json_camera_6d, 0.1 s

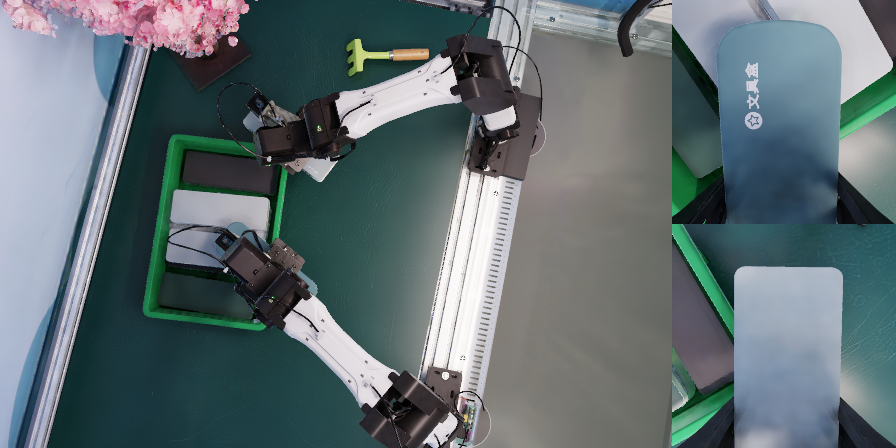R -88 -166 1112, -30 -16 94, 61 -79 6, 68. L -135 83 1089, -23 -12 96, 64 -77 6, 75. Camera 1191, 0 -11 -99
{"right": {"position": [-0.088, -0.166, 1.112], "rotation": [-0.732, -0.590, -0.340, 0.609, -0.791, 0.061], "gripper": 0.068}, "left": {"position": [-0.135, 0.083, 1.089], "rotation": [-0.734, -0.630, -0.256, 0.638, -0.768, 0.060], "gripper": 0.075}}

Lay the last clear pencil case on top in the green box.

{"right": {"position": [-0.124, -0.146, 1.102], "rotation": [-0.796, -0.488, -0.359, 0.494, -0.866, 0.082], "gripper": 0.057}, "left": {"position": [-0.167, 0.093, 1.079], "rotation": [-0.803, -0.530, -0.272, 0.528, -0.845, 0.084], "gripper": 0.064}}
